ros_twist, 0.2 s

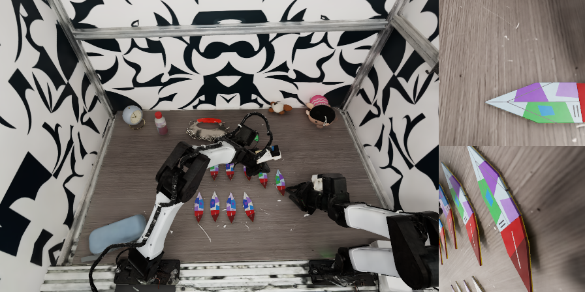R 261 -183 43, 53 58 -63, -43 -45 -78, 35. L 362 -104 43, -1 -73 -68, -100 -1 3, 2. Camera -148 70 882, 60 1 -80, 1 -100 -1

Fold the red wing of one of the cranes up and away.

right_twist: {linear: {x: 0.000, y: 0.000, z: 0.000}, angular: {x: 0.00, y: 0.00, z: 0.00}}
right_gripper: {position: 0.034}
left_twist: {linear: {x: 0.001, y: 0.002, z: 0.000}, angular: {x: 0.00, y: -0.01, z: 0.01}}
left_gripper: {position: 0.002}
